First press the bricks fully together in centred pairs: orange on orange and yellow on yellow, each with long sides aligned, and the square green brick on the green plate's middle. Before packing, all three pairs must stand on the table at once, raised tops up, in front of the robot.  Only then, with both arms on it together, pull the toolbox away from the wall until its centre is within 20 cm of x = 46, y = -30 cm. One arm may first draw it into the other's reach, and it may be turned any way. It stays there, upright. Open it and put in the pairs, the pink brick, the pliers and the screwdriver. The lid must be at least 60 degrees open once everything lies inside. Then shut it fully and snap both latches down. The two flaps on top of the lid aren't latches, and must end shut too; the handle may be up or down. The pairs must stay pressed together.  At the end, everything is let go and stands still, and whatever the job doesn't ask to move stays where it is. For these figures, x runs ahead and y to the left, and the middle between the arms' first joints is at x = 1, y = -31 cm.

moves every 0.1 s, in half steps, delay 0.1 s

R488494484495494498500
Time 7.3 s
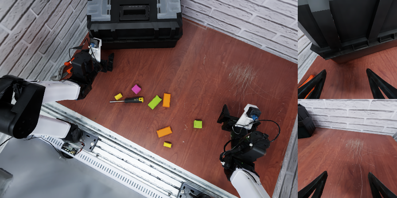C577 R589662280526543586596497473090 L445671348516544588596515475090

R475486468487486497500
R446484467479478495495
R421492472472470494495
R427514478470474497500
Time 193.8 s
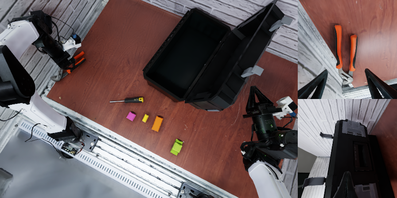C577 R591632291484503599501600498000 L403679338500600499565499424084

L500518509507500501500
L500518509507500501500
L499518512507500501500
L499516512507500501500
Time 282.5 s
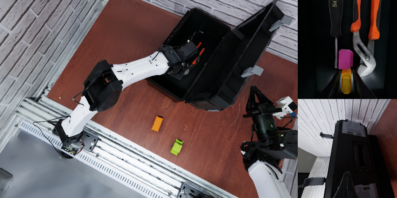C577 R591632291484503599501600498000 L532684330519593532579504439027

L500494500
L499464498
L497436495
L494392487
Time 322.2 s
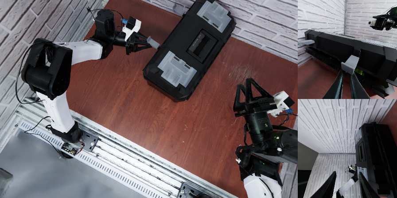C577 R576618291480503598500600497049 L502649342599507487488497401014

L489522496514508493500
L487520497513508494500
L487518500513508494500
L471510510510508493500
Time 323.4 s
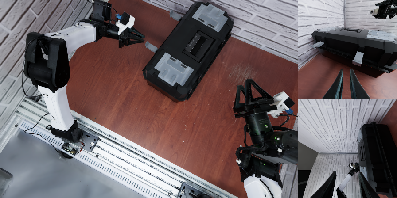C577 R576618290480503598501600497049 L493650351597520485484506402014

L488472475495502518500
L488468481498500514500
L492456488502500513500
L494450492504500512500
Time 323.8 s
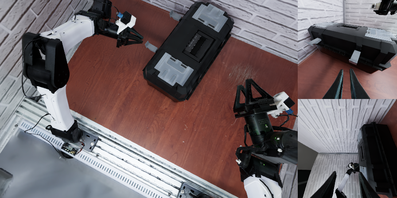C577 R576618290480503598501600497049 L492651349595528485483502401014

L494448492505500511500
L496450491505502506500
L498458487
L498464487
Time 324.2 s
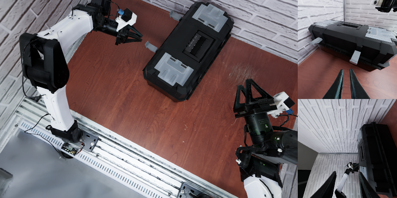C577 R576618290480503598501600497049 L492649349593533485483503401014

L498466487
L500464491
L500462491
L501464493
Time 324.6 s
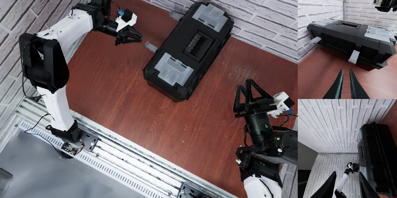C577 R576618290480503598501600497049 L491648349593534485483502401014

L502470495
L501484497
hold
L501504497
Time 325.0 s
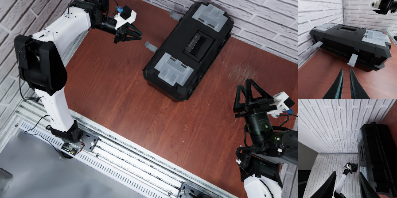C577 R576618290480503598501600497049 L491644348593534485483505402014

L500504500
L500504500
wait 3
L500504500
L500504500
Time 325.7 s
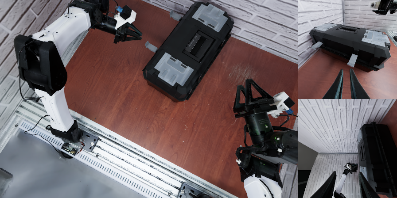C577 R576618290480503598501600497049 L491643348593533485483505402014

L500506500
L500506500
L500506500
L500506500
L500506500
L500506500
L500506500
L510504493
L521500488
L535494476
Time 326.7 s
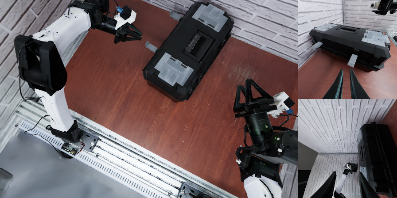C577 R576618290480503598501600497049 L492645347593533484482503402014

L548482470
L536488478
L525498492509496500500
L515522499508496503500
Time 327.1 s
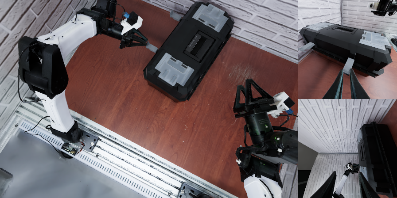C577 R576618290480503598501600497049 L498646342593531482480501402014

L504538507506494504500
L502544508506494504500
L505548506506494504500
L512548505505494506500
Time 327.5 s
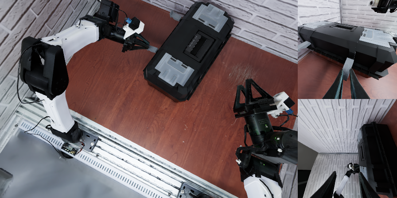C577 R576618290480503598501600497049 L499651341594531483481503402014

L515548504505496506500
L521546501503496505500
L523544497503496505500
L524538495501494506500
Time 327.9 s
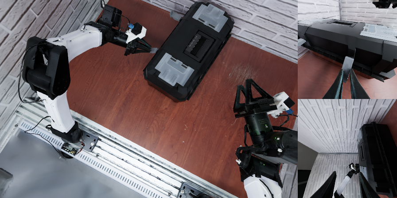C577 R576618290480503598501600497049 L501656339593531482480503402014

L527528496503494505500
L521520501504494504500
L512512510504494504500
L479500526504490504500
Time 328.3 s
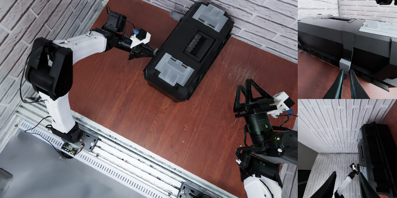C577 R576618290480503598501600497049 L504659337593531482480503402014

L455490536504486504500
L446480558504484504500
L440470577504482504500
L446458589506482504500
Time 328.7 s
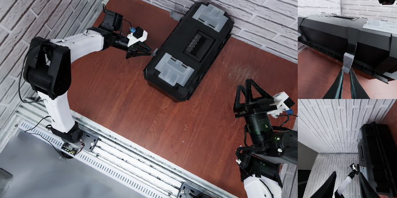C577 R576618290480503598501600497049 L498658343594532487486501401014

L467470563505488502500
L495488558499488503500
L517498561496488504500
L531490581496484504500
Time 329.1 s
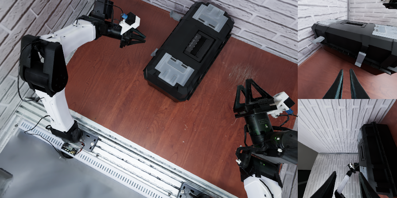C577 R576618290480503598501600497049 L496653353595532493491504400014

L523488564500486504500
L529486564500486504500
L543486564500486504500
L557484579500484504500
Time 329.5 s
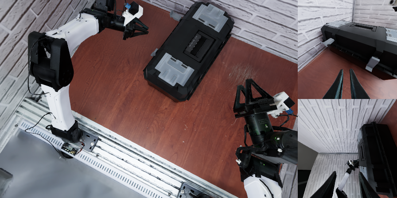C577 R576618290480503598501600497049 L500650362595531497496504400014

L544490561500486504500
L538488559498484505500
L532490560498484505500
L532488565500484504500
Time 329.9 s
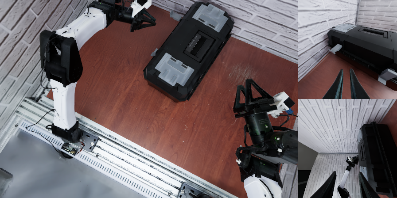C577 R576618290480503598501600497049 L507647370595531501499505400014

L529494555498486505500
L526500543496488506500
L520504535495488507500
L515506530495488507500
